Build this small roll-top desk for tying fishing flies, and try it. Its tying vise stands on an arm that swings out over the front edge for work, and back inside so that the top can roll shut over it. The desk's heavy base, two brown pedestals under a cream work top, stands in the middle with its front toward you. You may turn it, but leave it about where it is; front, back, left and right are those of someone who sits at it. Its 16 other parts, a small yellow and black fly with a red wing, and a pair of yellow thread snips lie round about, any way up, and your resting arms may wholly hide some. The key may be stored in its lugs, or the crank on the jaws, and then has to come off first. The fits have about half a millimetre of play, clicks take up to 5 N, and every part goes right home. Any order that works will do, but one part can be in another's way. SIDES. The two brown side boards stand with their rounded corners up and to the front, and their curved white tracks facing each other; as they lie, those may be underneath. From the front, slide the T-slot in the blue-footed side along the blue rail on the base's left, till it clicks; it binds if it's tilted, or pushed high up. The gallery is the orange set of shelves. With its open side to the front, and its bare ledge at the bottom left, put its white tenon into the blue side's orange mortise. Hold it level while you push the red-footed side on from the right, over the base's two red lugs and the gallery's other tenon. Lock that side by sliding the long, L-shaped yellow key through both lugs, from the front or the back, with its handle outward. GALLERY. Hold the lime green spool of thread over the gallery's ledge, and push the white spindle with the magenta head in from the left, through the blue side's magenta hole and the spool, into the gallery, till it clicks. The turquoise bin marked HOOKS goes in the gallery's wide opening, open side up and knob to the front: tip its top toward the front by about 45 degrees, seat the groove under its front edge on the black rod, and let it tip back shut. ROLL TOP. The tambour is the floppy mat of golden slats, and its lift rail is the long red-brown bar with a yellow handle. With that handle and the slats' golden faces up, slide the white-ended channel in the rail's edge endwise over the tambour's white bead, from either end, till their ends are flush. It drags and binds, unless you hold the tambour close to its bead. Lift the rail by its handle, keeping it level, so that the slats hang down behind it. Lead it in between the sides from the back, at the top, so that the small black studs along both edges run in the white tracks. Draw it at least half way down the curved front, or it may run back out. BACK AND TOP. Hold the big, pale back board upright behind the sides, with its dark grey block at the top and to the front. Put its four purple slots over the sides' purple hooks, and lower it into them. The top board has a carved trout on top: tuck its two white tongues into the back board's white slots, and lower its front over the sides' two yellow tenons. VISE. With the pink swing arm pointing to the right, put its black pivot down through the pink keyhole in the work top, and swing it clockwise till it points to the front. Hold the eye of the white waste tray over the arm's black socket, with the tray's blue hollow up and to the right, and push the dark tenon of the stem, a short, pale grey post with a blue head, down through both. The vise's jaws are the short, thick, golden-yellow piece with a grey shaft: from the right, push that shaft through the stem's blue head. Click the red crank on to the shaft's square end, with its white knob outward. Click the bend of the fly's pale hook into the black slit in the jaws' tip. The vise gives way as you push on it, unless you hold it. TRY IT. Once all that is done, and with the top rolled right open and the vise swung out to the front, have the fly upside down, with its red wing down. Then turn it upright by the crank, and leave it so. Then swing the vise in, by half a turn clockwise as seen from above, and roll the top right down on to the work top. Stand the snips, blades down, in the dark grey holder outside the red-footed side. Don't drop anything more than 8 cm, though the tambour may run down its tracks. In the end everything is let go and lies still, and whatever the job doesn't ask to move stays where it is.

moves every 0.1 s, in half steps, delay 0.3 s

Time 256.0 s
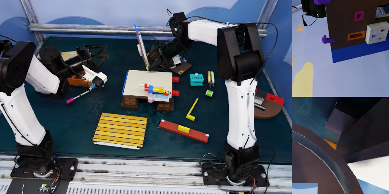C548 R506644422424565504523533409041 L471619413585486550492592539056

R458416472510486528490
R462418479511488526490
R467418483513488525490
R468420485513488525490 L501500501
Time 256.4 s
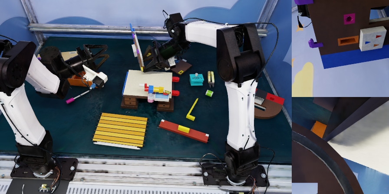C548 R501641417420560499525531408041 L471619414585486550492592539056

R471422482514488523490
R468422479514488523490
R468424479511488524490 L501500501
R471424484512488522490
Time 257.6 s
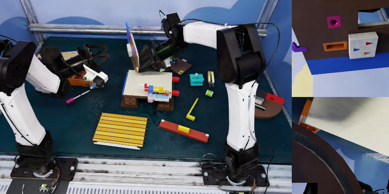C548 R496636412415553494526532409041 L472619414585486550492592539056

R496492507
R499500507
R500502506
R499502504
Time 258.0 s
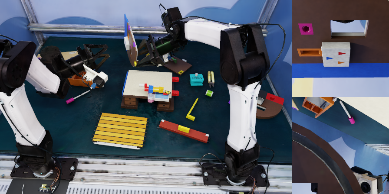C548 R494629411412547494527538411041 L472619414585486550492592539056

R500504503
R500506503
R501508501
R501506501
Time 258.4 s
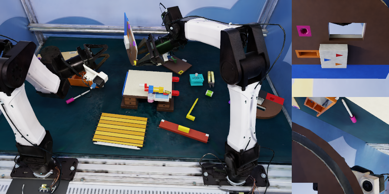C548 R494628412412547494526539412041 L472619414585486550492592539056

R501506501
R501506501
R501508501
R501506501 L519496512500502500500
R501506501 L537490522499502501500
R501506501 L544488529
R501506501 L538492529497500503500
R501506501 L530502527494498503500
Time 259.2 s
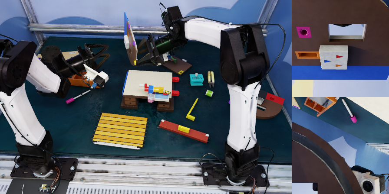C548 R494628412412547494526538412041 L473618414586486549492591540056

R501506501 L525508526494496503500
R501506501 L524506521
R501506501 L524504521
R501506501 L522502520
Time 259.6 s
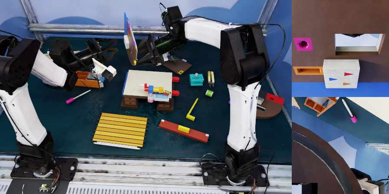C548 R494628412412547494526538412041 L480616418587487547492591540056

R501506501 L519502517
R500506500 L516502515
R500504500 L509502511
R500504500 L509500511
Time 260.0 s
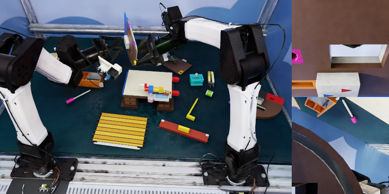C548 R494628412412547494526538412041 L485616421587488548491592539056

R500504500 L510500509
L513498509
L513498509
L507500507
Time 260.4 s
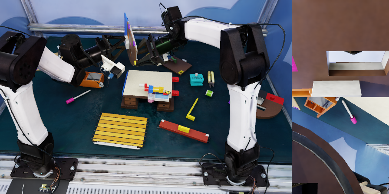C548 R494629412412547494526538411041 L487616423586488549491592539056

L503502506
hold
hold
hold
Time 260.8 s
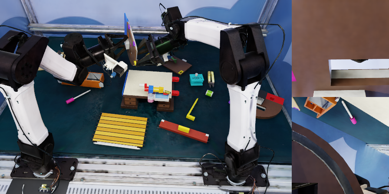C548 R494629412412547494526538411041 L489615424586488549491592539056

hold
L500498500501502499460
L500498500501502499460
L500498500501502499463
L500494497501502499466
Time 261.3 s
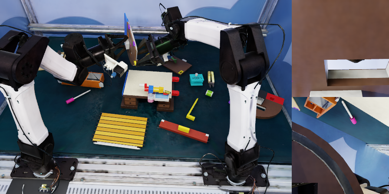C548 R494629412412547494526538411041 L489616424586489550490592538038

L500494497501502499465
L500494497501502499465
L500494497
L500494497
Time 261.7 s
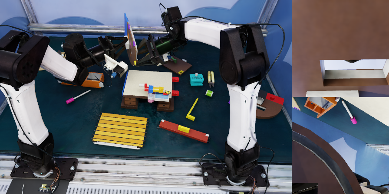C548 R494629412412547494526538411041 L489616425586489550490592538036

L499494499
L499494499
L500494497
L501496499
L501496499
L500496497
L500496497
L500496497
L501496499
L501496499
L501496499
R500500500500500500522 L499496499
R501500499500500500522 L500496497
R501500499500500500520 L500496497
hold
L497504506
L497504506
L497504506
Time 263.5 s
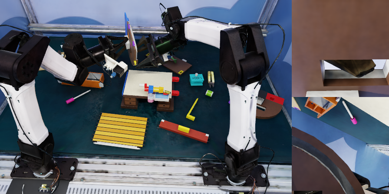C548 R494629412412547495526538411061 L489615424587487547493592538036

L497504506
L497504506
L499504504
L497502503
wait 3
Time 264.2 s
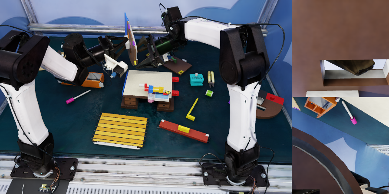C548 R494629412412547494526538411061 L489616424587488548492592538036

hold
hold
R526486502
R551472506
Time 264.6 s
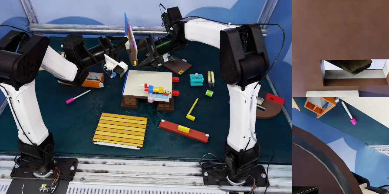C548 R494629412412548494526538411061 L489616424587488549491592538036

R568456491504498498500
R577436481508498500500
R564428468513494501500
R554428449521488500500 L486484509499500501490
R549438439528482499500 L471470520496500502490
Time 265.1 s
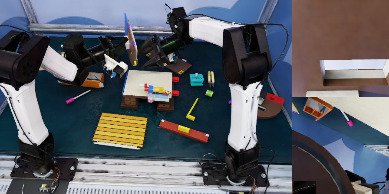C548 R501628412413549494527537411061 L489616424587488549491592538036

R543456447525484496500 L468464520
R535472446531480493500 L460458523492504503490
R530488446533478490500 L457466521483508504490
R524500449539474487500 L463484515473512506490
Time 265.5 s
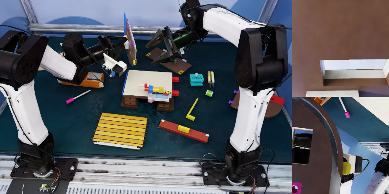C548 R509617406413549496531548418061 L487616426586490550490593536036

R520502454545474486500 L466498507468512506490
R515504460547474486500 L479516497462514506490
R511508461549472485500 L485524489461514505490
R504510466550472486500 L487528485462514503490
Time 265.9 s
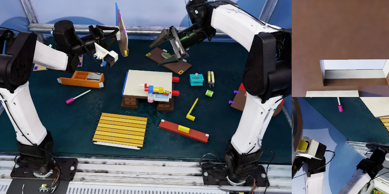C548 R513613398414552495540560431061 L480610431586494551488594532036

R501514469550470486500 L486526482462512503490
R500516473550472486500 L488524481465512503490
R498514482553472486500 L490520478466512502490
R495512485555470487500 L492522474467512500490
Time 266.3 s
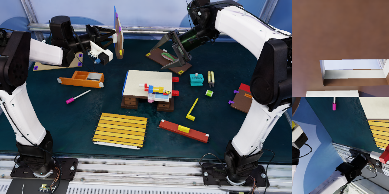C548 R514613391417556496551572453061 L477615431588505548486598515036

R495512488555470487500 L491524471467512500490
R494514489555470487500 L494522468467512500490
R494516489555470487500 L494520465467514500490
R494514492556470486500 L495516463469514499490
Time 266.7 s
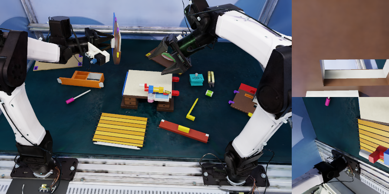C548 R513615386421561497561577482061 L474621429589516544485599496036

R493512493557470487500 L495516461467514497490
R493512496556470489500 L495516458467512497490
R493512496555470487500 L496514456466512496490
R493512499555470487500 L495512455467512495490
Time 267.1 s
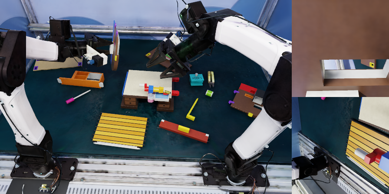C548 R512617382424565499565576507061 L473625427589523539483597483036

R491510498555470487500 L495508455466512493490
R493510499555470487500 L496508453464512492490
R493510499555470487500 L499504450466512490490
R493508499555470487500 L499502448464512489490
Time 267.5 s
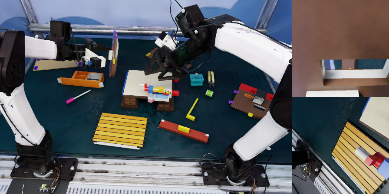C548 R510619378428569502564566538061 L472631422589531534481592466036

R493510499555470487500 L499502448464512489490
R495504506541480491500 L499492456473512489490
R495502509539482492500 L499488459474512487490
R496502510536484492500 L501488460475510486490
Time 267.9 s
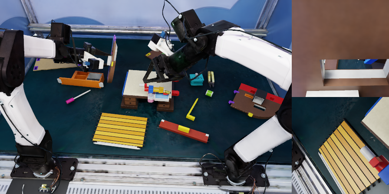C548 R509621375430571505559554560061 L471634419589535529481586454036

R496504504535482491500 L502490459475510486490
R496500507528488493500 L502488464478510486490
R495498509527488494500 L504486466478510486490
R496500507527488494500 L502484464479508484490
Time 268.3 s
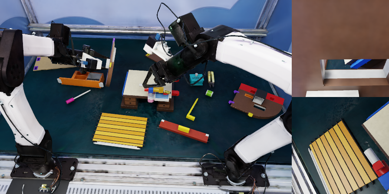C548 R508622374432573509553541574061 L470635415589538524480581445036

R497502503529486494500 L502486464477508484490
R497500503528486493500 L504488463477508484490
R496498507522492496500 L504486469479508484490
R495496512515496498500 L504482474485508484490
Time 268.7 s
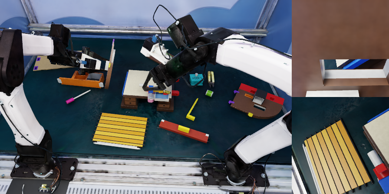C548 R508622373433574511548531582061 L469636413589539521480578440036

R496498513510500498500 L506480478488508484490
R498496511508502500500 L506480481491508483490
R498496511507502498500 L506480481491508483490
R498496511506502500500 L508480483491506483490
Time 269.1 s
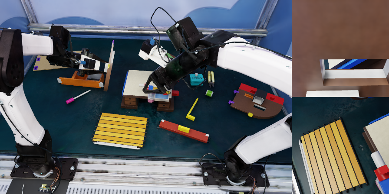C548 R507623372434574513544524587061 L469637411589541519480574436036

R498496509 L506482484492506485490
R496496507 L506488487492506488490
R497498506 L505490491494504492490
R497498503 L504496496497502494490
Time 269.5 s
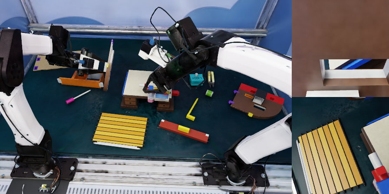C548 R507623372434574515544522587061 L469636410591538517481574435036

hold
L501504499
L500506500
L500508500
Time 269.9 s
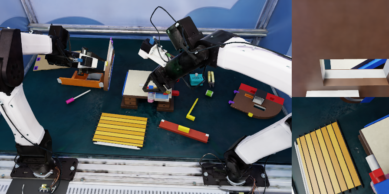C548 R507622373434574516544521587061 L470634409593535515483573434036

L500506500
L500508500
L499508499
L500508497
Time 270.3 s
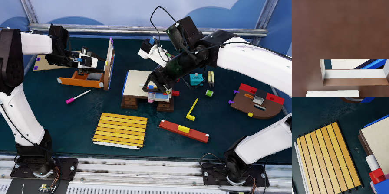C548 R507622373434574516544521587061 L470633409593534515483574435036

L500508497
L500506497
L500504500
R498500493514490496500 L497506489489500501490
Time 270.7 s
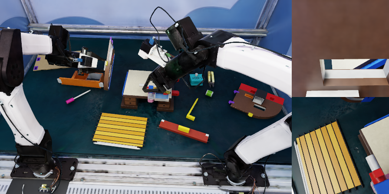C548 R507623373434574516544521587061 L470633409593534515484574434036

R498504487526482492500 L495508479482500500490
R499506483538474488500 L493508469472500499490
R505510483543470485500 L493506466470500497490
R509514484544470484500 L491502465469500496490
